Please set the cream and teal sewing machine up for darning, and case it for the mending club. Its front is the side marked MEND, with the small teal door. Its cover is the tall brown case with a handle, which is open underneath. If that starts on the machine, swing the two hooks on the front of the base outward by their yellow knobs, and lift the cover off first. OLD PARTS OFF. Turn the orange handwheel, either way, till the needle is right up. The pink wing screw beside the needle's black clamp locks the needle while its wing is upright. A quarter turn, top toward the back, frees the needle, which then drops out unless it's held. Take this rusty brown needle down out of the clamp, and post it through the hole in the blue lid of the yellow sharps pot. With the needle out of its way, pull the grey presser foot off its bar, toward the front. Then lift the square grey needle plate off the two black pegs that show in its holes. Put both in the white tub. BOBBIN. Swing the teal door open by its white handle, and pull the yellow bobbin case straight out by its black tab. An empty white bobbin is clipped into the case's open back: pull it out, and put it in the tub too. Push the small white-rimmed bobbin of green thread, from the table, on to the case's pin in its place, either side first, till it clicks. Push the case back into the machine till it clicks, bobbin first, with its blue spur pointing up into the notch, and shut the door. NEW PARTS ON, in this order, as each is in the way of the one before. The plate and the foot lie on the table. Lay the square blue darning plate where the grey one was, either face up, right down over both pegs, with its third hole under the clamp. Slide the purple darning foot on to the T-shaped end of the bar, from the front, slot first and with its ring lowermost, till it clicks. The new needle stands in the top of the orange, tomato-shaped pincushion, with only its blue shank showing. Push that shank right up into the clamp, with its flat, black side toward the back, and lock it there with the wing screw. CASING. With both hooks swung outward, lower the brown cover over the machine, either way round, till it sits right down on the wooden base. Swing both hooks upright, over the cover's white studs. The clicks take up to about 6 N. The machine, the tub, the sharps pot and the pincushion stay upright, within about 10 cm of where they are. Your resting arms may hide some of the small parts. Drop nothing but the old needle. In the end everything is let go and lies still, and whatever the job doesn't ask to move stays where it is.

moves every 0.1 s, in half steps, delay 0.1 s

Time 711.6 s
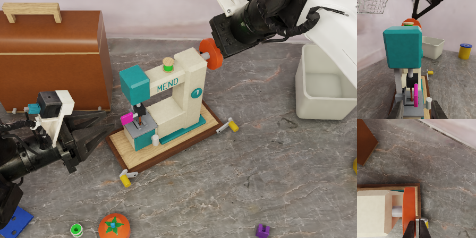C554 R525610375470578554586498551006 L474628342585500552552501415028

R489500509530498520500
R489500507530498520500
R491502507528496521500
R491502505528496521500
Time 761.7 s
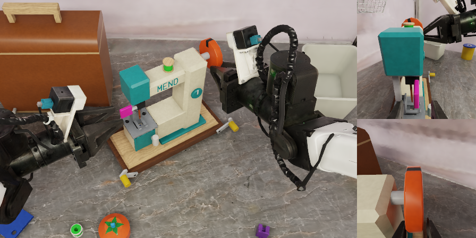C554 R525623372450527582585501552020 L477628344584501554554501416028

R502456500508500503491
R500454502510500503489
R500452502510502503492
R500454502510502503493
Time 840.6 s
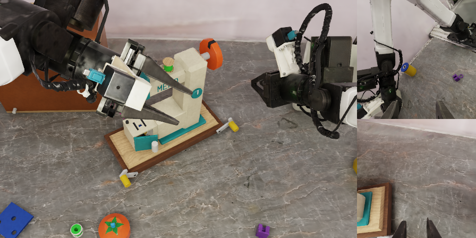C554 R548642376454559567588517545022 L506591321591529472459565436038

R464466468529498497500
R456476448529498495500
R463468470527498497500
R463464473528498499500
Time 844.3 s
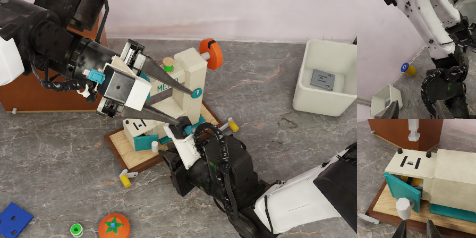C554 R499653343435536567572500570022 L506591321591529472459565436038

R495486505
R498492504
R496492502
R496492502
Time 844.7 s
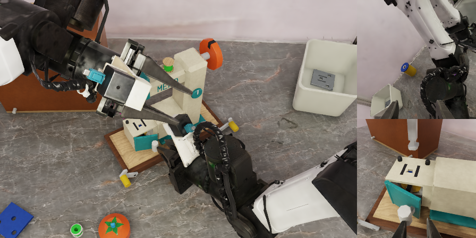C554 R499652344435534568572500569022 L506591321591529472459565436038

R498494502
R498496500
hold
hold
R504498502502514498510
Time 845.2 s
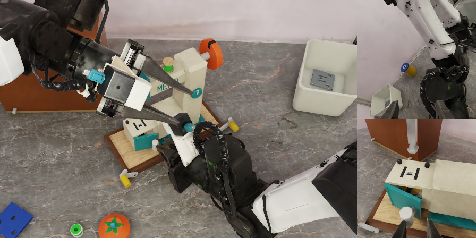C554 R499652344435534568573500569022 L506591321591529472459565436038

R511498505502528498510
R508500497502534498506
R513508493498536498500
R513510493496532498500
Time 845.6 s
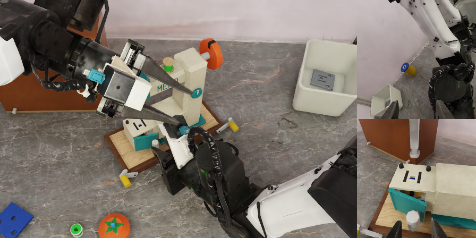C554 R496651342443531576580499561031 L506591321591529472459565436038

R513510493496528498500
R508514501496520498500
R501520508494514497500
R498528520495508495500
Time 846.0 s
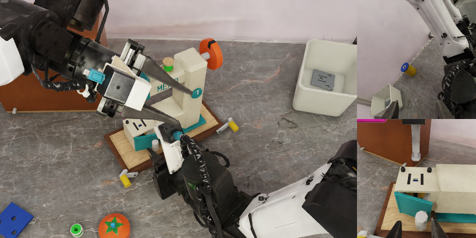C554 R495649342447530580584500555031 L506591321591529472459565436038

R497532528493502493500
R504530521495502493500
R509524511495500493500
R514524504495500493491
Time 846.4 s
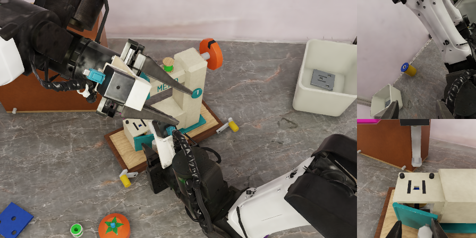C554 R493651345448530580584501554029 L506591321591529472459565436038

R514522502495500493491
R512522501495500493488
R510522499495500493493
R506520497495498493500
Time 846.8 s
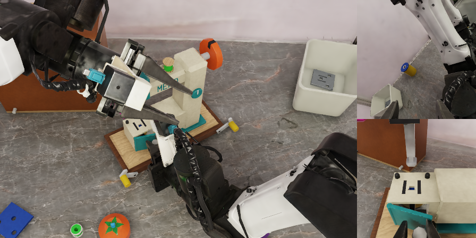C554 R494651346449530581585501553016 L506591321591529472459565436038

R507520495495498493500
R505518495495498493500
R503518492495498493500
R513520493495512491500
R523518495497528492500
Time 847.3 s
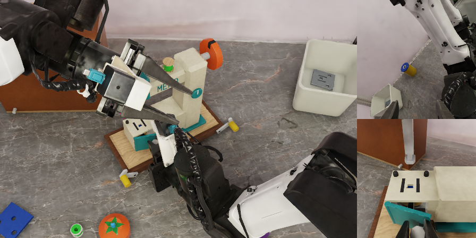C554 R494653345451533580585499553016 L506591321591529472459565436038

R519510490499534494500
R514500487500538498500
R506494483502534500500
R498490480504530502500
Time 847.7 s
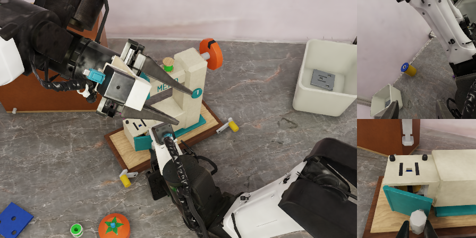C554 R495656341462536585591497542016 L506591321591529472459565436038

R489488475504526502500
R483486472504522502500
R475484475504522504500
R468484478504520504500
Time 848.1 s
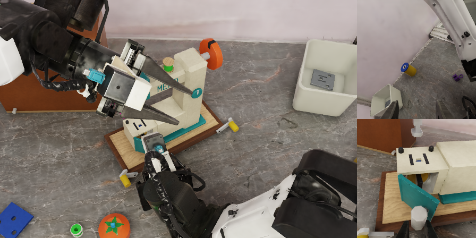C554 R490656336467536587593496537016 L506591321591529472459565436038

R465482490504520504500
R466482496503520506500
R465478506505516509500
R464476512505514511500
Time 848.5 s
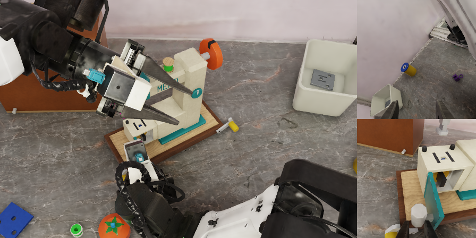C554 R483656334468537587594497535016 L506591321591529472459565436038

R480476516507514509500
R496476516507516507500
R512472497507516507505
R522466480507516505505
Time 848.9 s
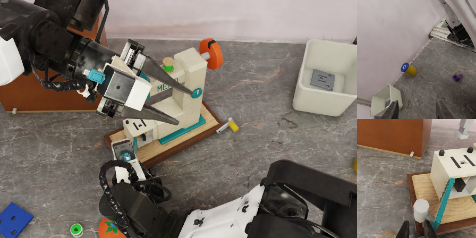C554 R480656334468537587594498535018 L506591321591529472459565436038

R523458477509508511500
R525450477510502517500
R529444493514494522495
R523438507517488526495
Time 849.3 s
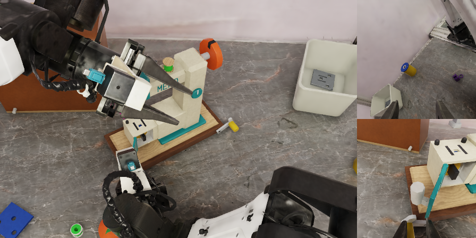C554 R483657329467537587593498536019 L506591321591529472459565436038

R524442515518482522500
R529446524518482520500
R529446524518482518500
R526446519518480516500
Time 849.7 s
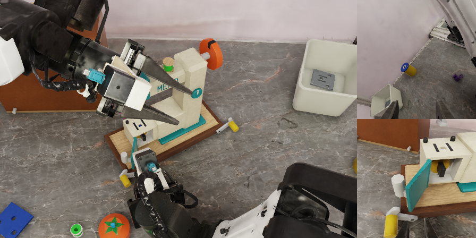C554 R491658332457534584589500545016 L506591321591529472459565436038

R520448516518482516500
R518450514518484516500
R514454516516488514500
R514464518515490510500
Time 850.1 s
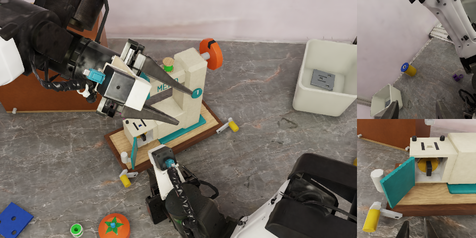C554 R495658333451532581586500552016 L506591321591529472459565436038

R505468527513494508500
R497472530511498507500
R493478529509500507500
R486476531509502507500
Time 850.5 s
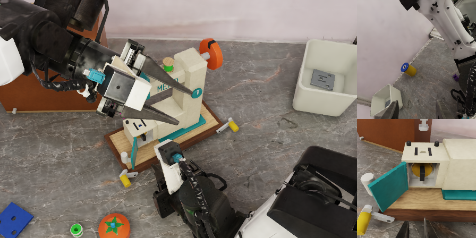C554 R495658336448531580584499555016 L506591321591529472459565436038

R486472531509502509500
R488470531509504509500
R491474529509506507500
R493476529509506507500
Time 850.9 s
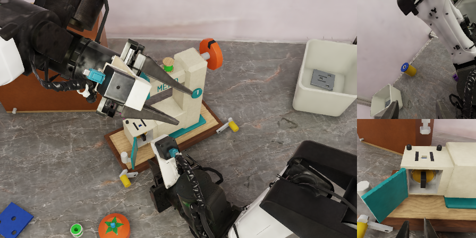C554 R494657339447529580583499555016 L506591321591529472459565436038

R493478523507506507500
R498476520507506507500
R500474516507506507500
R500476514507506507500
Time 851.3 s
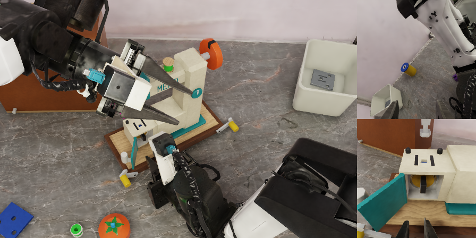C554 R493658340448529580584499555016 L506591321591529472459565436038

R500476514507506507500
R500476514507506507500
R501476512507506505500
R503480510505504505500
R503486508504504502500
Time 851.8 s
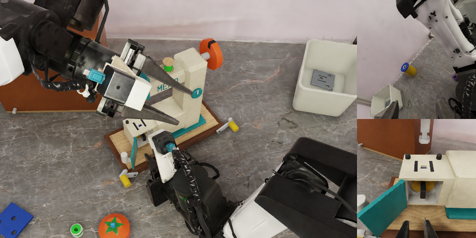C554 R492656341448527581584500554016 L506591321591529472459565436038

R504490504
R502492502
R500494500
R500494500
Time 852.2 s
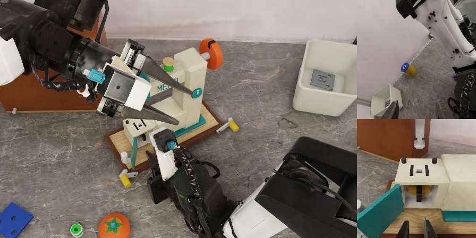C554 R493655342449526582585499553016 L506591321591529472459565436038

R498496500
R498496500
R498496500
R498496500
R498496500
R498496500
R498496500
hold
R495500509
R488502519
R485504528
R487516529
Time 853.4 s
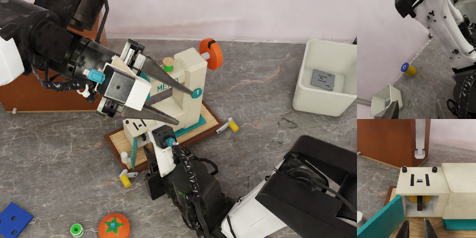C554 R491651345449521583585501552016 L506591321591529472459565436038

R494532517493496493500
R495546511489496491500
R493552507487496488500
R491550509489496491500
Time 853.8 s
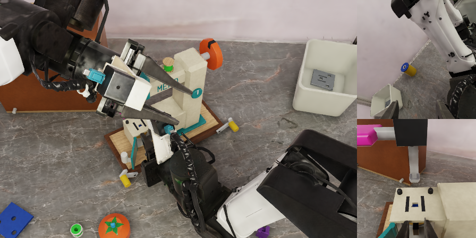C554 R490649349450519584586501551016 L506591321591529472459565436038

R491546511489496491500
R486544516491496491500
R484542520491496491500
R483540524491496491500
R485540522491496491500
